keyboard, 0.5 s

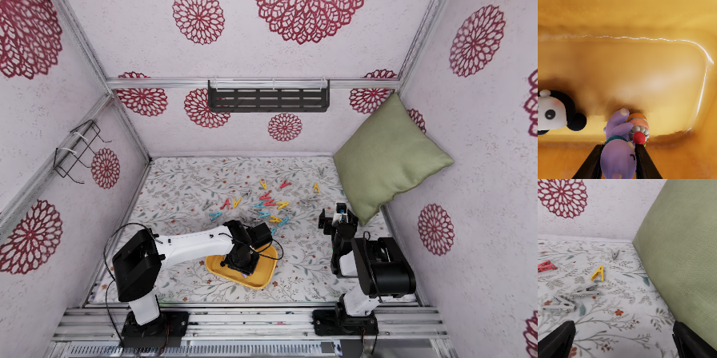R 262 787 489, 12 21 97, 99 -8 -11, 87. L -90 830 287, -1 100 -1, 94 0 -34, 27. Camera 883, 0 77 64, 100 0 0

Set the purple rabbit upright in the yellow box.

R> a2 r1 w1 q1 L> d2 f1 w1 x2
